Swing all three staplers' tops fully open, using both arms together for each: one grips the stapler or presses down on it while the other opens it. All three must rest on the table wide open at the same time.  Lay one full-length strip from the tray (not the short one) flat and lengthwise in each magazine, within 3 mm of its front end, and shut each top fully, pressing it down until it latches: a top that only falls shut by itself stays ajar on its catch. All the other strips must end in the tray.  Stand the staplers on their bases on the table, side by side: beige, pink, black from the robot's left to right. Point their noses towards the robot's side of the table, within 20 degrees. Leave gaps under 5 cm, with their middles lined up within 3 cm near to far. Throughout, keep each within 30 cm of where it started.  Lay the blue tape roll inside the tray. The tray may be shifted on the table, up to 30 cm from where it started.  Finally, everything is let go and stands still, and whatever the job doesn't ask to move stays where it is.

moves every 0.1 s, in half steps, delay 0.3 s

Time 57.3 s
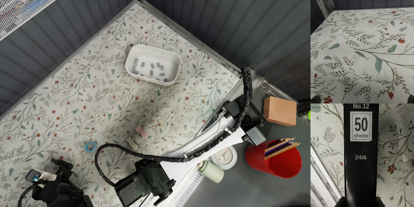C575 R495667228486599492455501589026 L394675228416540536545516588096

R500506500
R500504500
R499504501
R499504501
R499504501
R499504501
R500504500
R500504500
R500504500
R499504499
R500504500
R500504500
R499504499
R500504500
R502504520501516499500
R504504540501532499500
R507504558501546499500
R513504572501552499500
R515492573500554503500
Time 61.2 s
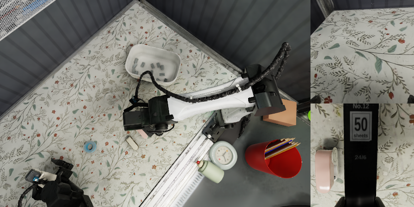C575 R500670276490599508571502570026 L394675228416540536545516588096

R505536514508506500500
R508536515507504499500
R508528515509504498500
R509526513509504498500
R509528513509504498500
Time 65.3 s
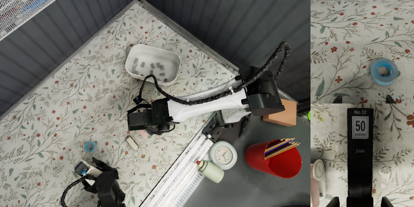C575 R500675278487598512575501567041 L441674236432551553565508576048

R496468498 L552498489494496497500
R472474484492500497500 L546500483493492498500
R452478471486500491500 L551502481492492497500
R433486458479500486500 L570500488492498497500
R457500464481500485500 L546502485492496500500
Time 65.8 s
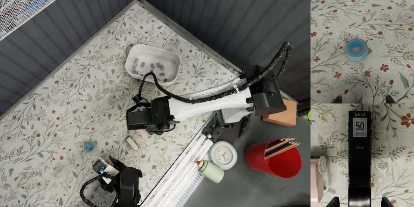C575 R501672278489599512574500567041 L454674237437555554567505574048

R467506460480500481500 L540506488490494501500
R463500456477500478500 L544506495489496499500
R443498449474500477500 L558502507490500498500
R449502449474500477500 L553498517492502500500
R470504455479500476500 L537500518492500500500
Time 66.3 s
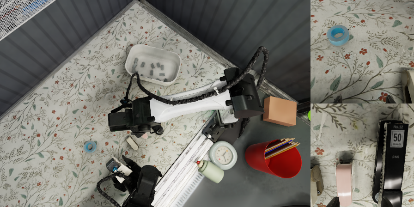C575 R489670273493600505574502567041 L467674239442559556570501571048

R482500459480502478500 L526504517490500501500
R488500465483502481500 L521504514490500501500
R493500468484500482500 L518506508490502501500
R500502473487500482500 L513508502489502502500
R500502476488500484500 L508510500489502502500
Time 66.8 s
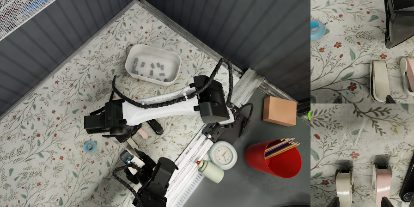C575 R477671267501600494574503567041 L478673246447562558572498569048

R501504477489500485500 L508510500489502502500
R500504479491500487500 L508508500490504504500
R500504479491500487500 L510508502490504504500
R498504477491500487500 L510508502490504504500
R501504477489500488500 L508506503490504504500
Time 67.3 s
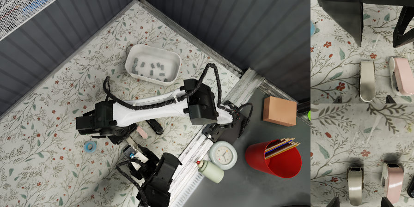C575 R474670264505599490575503567041 L481672249449563558573497568048

R507504481492500488500 L504506496490502504500
R512504484493500490500 L502506493490502504500
R511504485495500491500 L499508490490502507500
R508504485493500493500 L498510489490502507500
R508504485493500493500 L498510489490502507500
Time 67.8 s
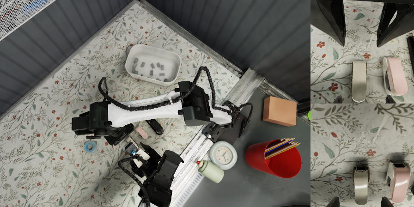C575 R472670263508599488575502566041 L483672251450564559574496567048

R506504486495500494500 L496510490490502507500
R505504490497500494500 L496508490491500505500
R504502496 L496504493493500504500
L499500496
hold
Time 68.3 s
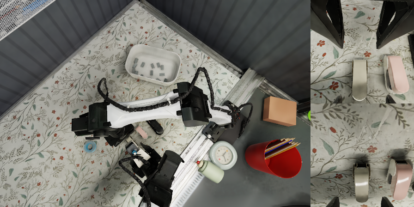C575 R473671262510598486575502567041 L483673250450565558574498567048

hold
hold
hold
hold
L497508508510500508500
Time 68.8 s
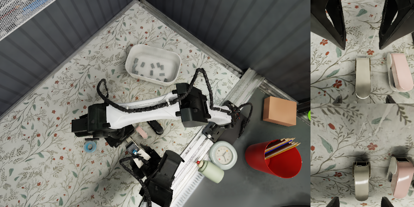C575 R473671261512598485574501567041 L483673250449565556574501567048

L492514515519500515500
R507504493490502492500 L486520518527500524500
R516510482481502485500 L479520519531498529500
R524516473474500477500 L482508525534498526500
R529520469470500473500 L484498530537498523500
R530516470467500473500 L488504522530498516500
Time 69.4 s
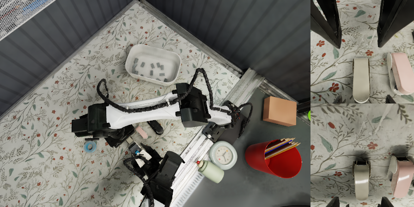C575 R474671260514598483575501567041 L482679251445558560575504565048

R531512472467500473500 L489514512519498510500
R528506477473498479500 L493524504512498505500
R524502481477498483500 L493530498508500503500
R516498488484498488500 L492534494506500503500
R512496495488500492500 L490534492503500503500
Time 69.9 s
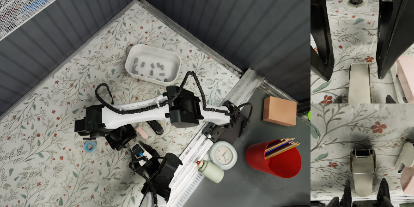C575 R478675255527591469575500566041 L481683254441547566576504565048

R507496499492500494500 L492520494
R510506499493500495500 L493520490
R510514496493498495500 L492518485493502501500
R510516496495498494500 L492518485493502501500
R510520496493498495500 L492518485491502502500
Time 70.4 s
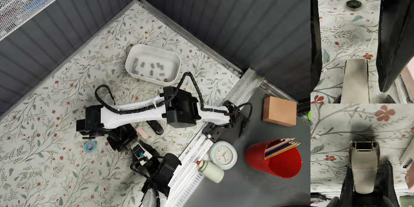C575 R480675253531587463575501566041 L481687255441543568576501565048

R510524496493498495500 L492520485491502502500
R512528495493498495500 L492518485491502502500
R509524495494500497500 L494518487491502502500
R506522495 L495518486491500502500
R504518496 L496516487493500501472
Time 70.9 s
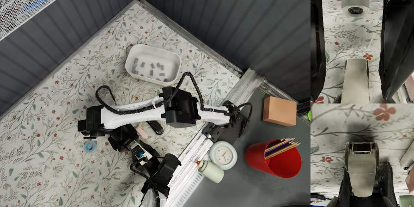C575 R481677252533586462575500566041 L481687255441542569576500565048

R504512496 L495516488493500501472
R504510496 L496516490492500500485
R507508496 L498516491492502500493
R507508496 L499516490492502500493
R507508496 L499516490492502500493
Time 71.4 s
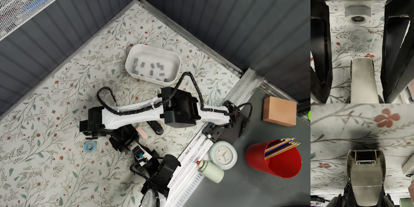C575 R481679252533586461575501566041 L480687254440542569576501565027

R506506497 L499516490492502500490
R503504497 L499516490492502500490
L501520489489502499490
L499522487489504499490
L499522487489502499504
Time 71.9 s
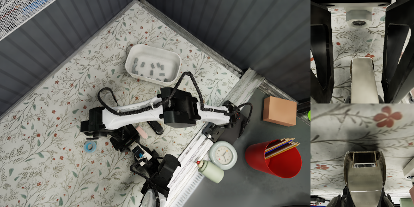C575 R482680252534585460576501566041 L480687254440542569576501565027

L499522487489502499500
L499522487489502499490
L499522487487502501490
L499522487487502501490
L498522489489502499504
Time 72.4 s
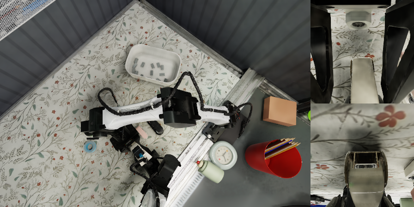C575 R482680251533585460575501566041 L480687254440542569576501565027

L498522489489502499500
L498522489487502501490
L499522487489504499490
R501500501500500500495 L499522487487504501490
R501500501500500500495 L499522487489502499504
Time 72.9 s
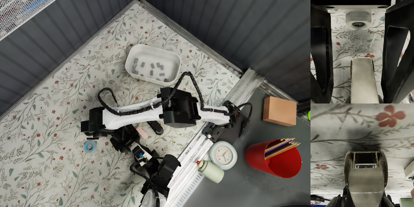C575 R482680251533585460575501566041 L480687254440542569576501565027

R499500501500500500495 L499522487489502499500
R499498501500500500495 L499522487489502499490
R497498500500500500495 L499522487489502499490
R497498500500500500495 L499522487487502501490
R497498500500500500495 L499522487489502499504
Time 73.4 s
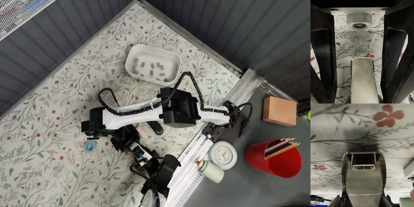C575 R482680252534585460575501566036 L480687254440541569576501565027

R497496500500500500495 L498522489489502499500
R496496501501500501495 L498522489489502499490
R497494500500500503495 L498522489489502499490
R497494500500500503495 L499522487487504501490
R494494500500500503495 L501522489489504499504
